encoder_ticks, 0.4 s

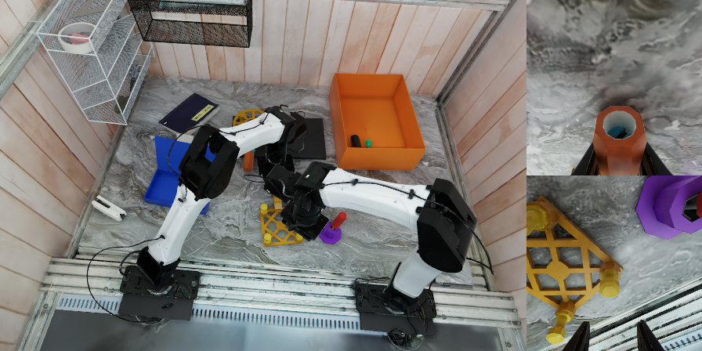R joints 61 96 70 -65 0 94, 141 -51 89, -2 0 -100, -56 -83 2, 39. L joints -38 135 111 -73 8 -48, 320 23 24, -18 -3 -98, 18 -98 -1, 29. Camera -186 33 894, 52 3 -85, 7 -100 1
2745,3144,2845,1313,2044,3120,39,1619,3587,3310,1217,2145,1498,29

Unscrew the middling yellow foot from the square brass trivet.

2736,3147,2821,1345,2044,3112,39,1619,3587,3309,1217,2145,1498,19
